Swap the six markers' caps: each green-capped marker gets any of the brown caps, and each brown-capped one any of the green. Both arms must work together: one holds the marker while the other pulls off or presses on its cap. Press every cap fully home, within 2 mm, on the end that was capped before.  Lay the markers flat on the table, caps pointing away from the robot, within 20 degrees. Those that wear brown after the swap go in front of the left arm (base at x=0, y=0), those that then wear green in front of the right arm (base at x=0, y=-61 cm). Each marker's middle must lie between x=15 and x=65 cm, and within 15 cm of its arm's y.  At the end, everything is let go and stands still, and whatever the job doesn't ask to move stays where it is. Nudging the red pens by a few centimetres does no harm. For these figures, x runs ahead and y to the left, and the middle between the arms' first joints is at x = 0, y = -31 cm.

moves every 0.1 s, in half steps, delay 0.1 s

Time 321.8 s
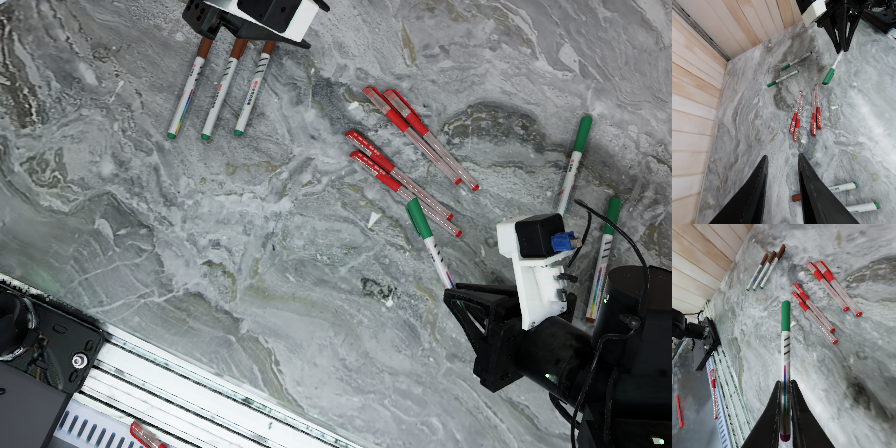C582 R531667259443567548582549529009 L497644319578559479452536420030

R547520501497524482491 L482508554481480510500
R549522503496526480491 L484508554482480512500
R551524502498528480491 L485508560482480512500
R558524503500530478491 L484504576482476512500
R545520504501524482491 L482516556484480511500
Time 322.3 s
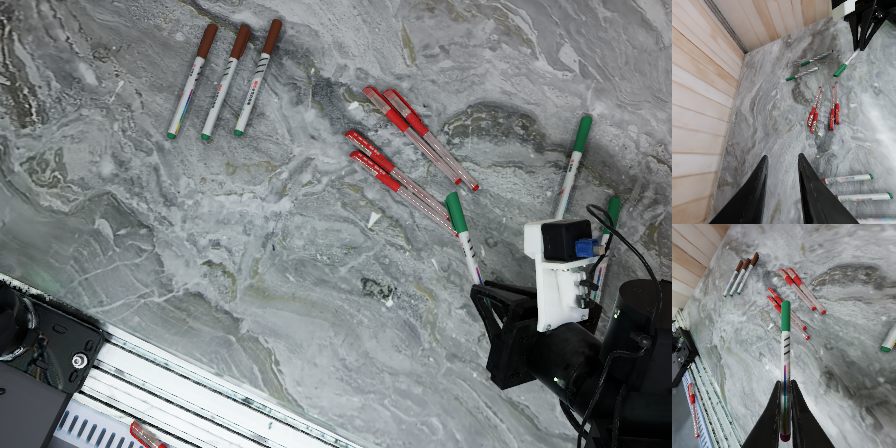C582 R538669260458572555590540517009 L497637333581557488462536415030

R555520510502530477491 L481522548482480512500
R565522512505536473491 L482524546482480512500
R578530514506542466491 L483528540484484511500
R585532516509546464491 L483534528484488513500
R587532520509548462491 L484542511484490513500
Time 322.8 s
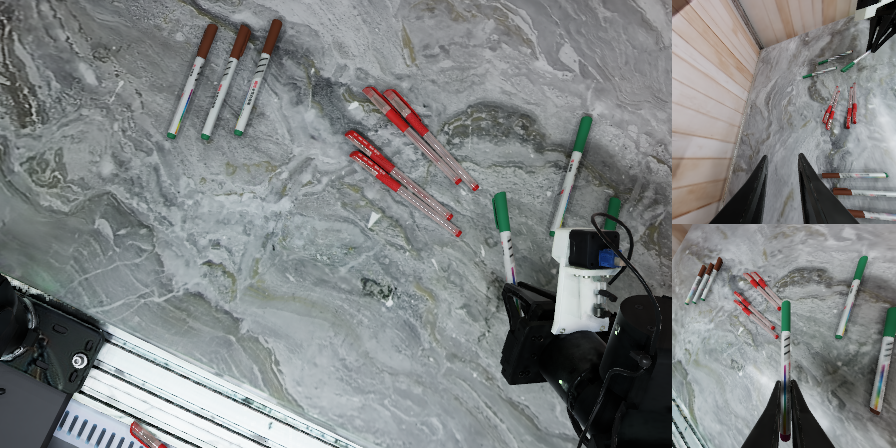C582 R548673260480577561597525500009 L496633340582556493469535412030

R590530522511550461491 L485544507484492513500
R586530524513550461491 L485544507486494513500
R586530522513550461491 L487544507486494513500
R573534519512540467491 L487538507490494510500
R561534519514532475491 L491524506493496507500
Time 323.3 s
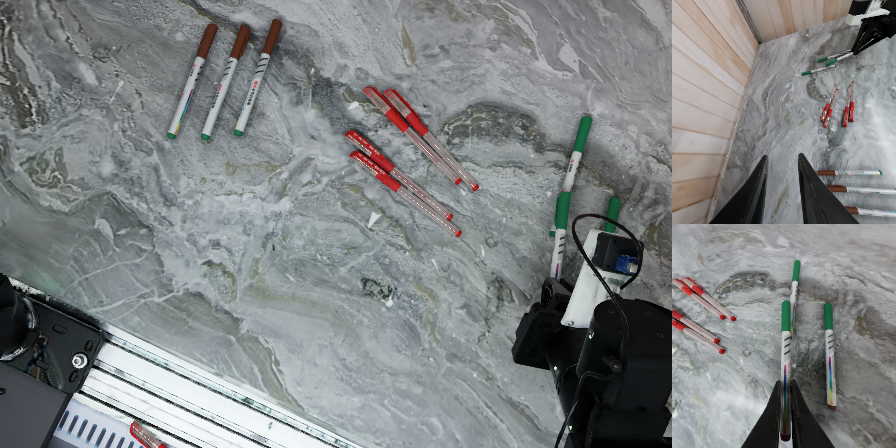C582 R561681262512577563597505477009 L495638341580560491469528409030

R544534516513522483491 L494508501
R529534513512514490492 L498504498
R521518514513510493491
R516510507509508494492
R514504499505508495491
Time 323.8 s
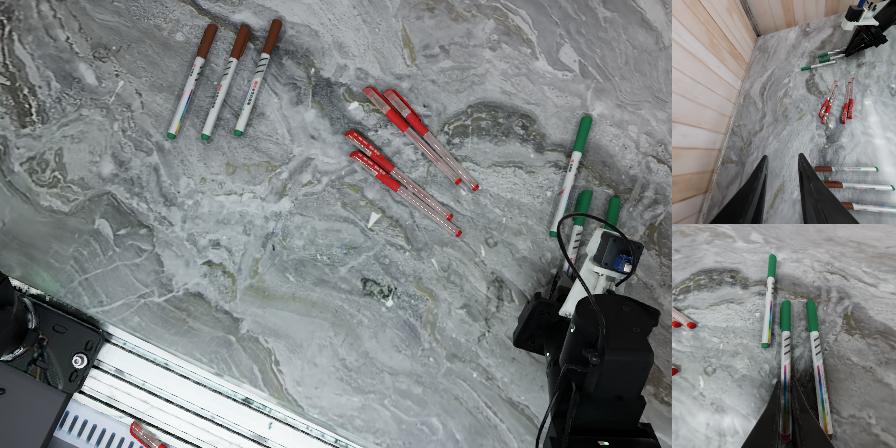C582 R564687265519573566596501471009 L494639341579561492470527409030

R513502495503508495492
R513502495501508496516
R513502495501506496516
R513502495501506496513
R511504496501506496500
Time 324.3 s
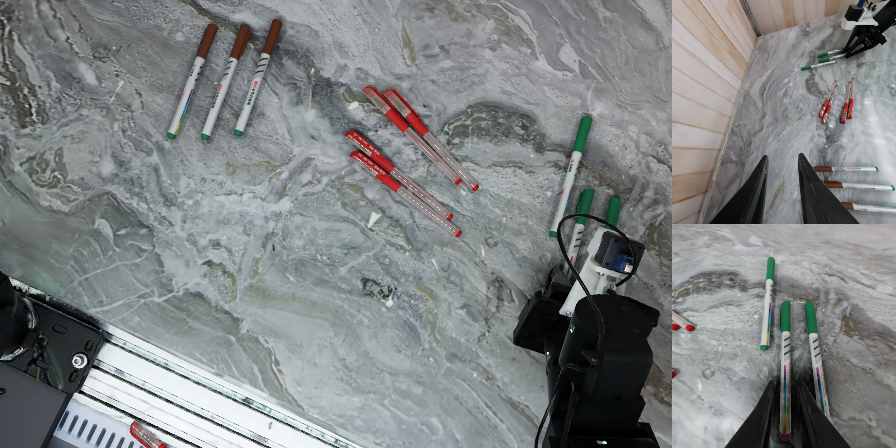C582 R565687265520573566595500470024 L494639341579561492470527409030

R511504496501506496500
R511504496502506498500
R507504497
R504504497
R501480506508500498500
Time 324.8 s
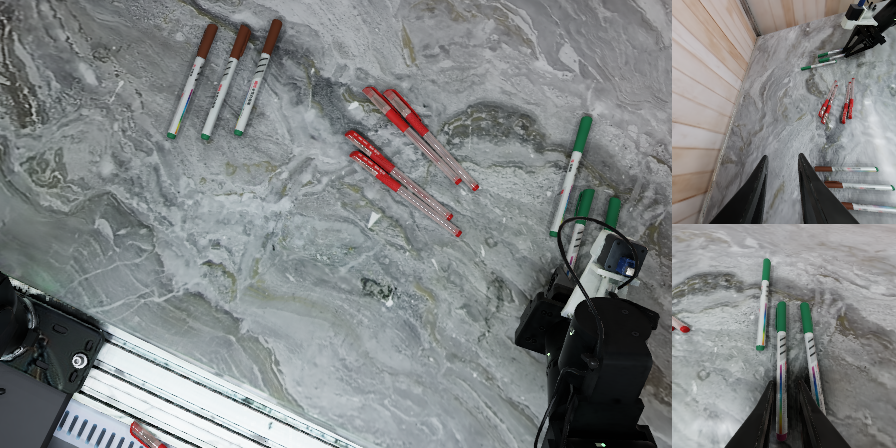C582 R566687264523572566595499468024 L494639341579561492470527409030

R501456516518500499500
R499444518522500500500
R500440520524500499500
R500446508514500499500
R497452496508500500500
